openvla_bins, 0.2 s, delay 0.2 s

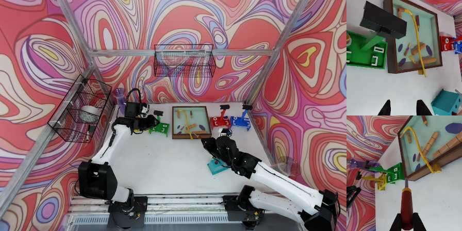R 164 135 758, -42 -27 87, 61 62 49, 13. L -101 45 830, 55 5 83, 80 -33 -50, 26. Camera 885, -1 -64 -77

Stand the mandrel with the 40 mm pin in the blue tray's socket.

117 125 131 147 120 139 22 149 122 122 112 150 124 72
